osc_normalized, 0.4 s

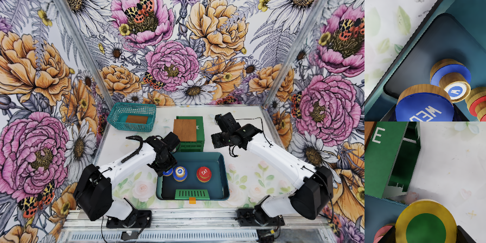R 313 -134 202, 50 13 -85, 26 -97 1, 63. L 197 131 117, 3 -8 -100, 60 -79 9, 57. Camera -133 47 886, 64 1 -77, -1 -100 -2

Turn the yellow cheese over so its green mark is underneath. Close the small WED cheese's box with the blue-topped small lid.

[-0.002, 0.006, -0.012, -0.005, 0.013, -0.002, -0.12, -0.039, -0.160, -0.002, -0.008, -0.009, 0.021, 0.01]
